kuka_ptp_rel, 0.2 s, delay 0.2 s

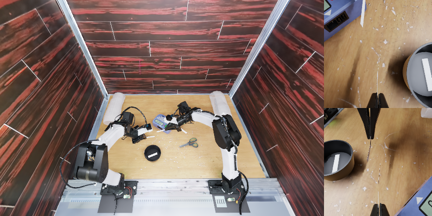R joints 28 120 85 -35 -58 -64, 328 27 97, -23 83 -50, 97 25 -3, 0. L joints -8 84 51 -42 32 62, 271 175 84, 14 -55 -82, -97 -26 2, 0. Camera -127 58 876, 63 0 -77, -1 -100 -1

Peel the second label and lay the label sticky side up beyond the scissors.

R: PTP_REL {A1 -3.69, A2 -6.16, A3 -7.45, A4 3.68, A5 2.13, A6 16.64}
R: GRIP(0.0)
L: PTP_REL {A1 -2.17, A2 -6.61, A3 -4.51, A4 0.59, A5 -1.03, A6 -4.60}
L: GRIP(0.0)
